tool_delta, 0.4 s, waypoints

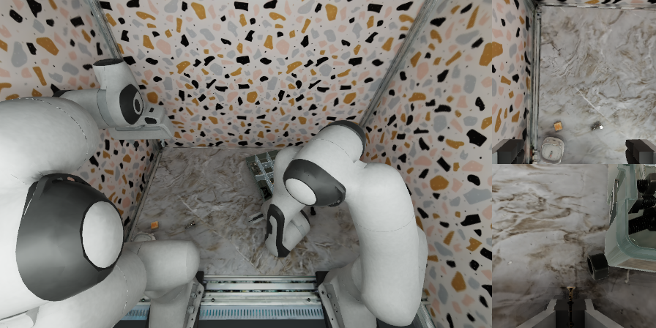R 95 881 438, -18 93 33, 88 1 47, 2. L -338 511 521, 0 100 0, 100 0 3, 78. Camera 894, 1 76 65, 100 -1 0

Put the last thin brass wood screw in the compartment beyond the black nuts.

R506501466500500498498 L500500500500500500501
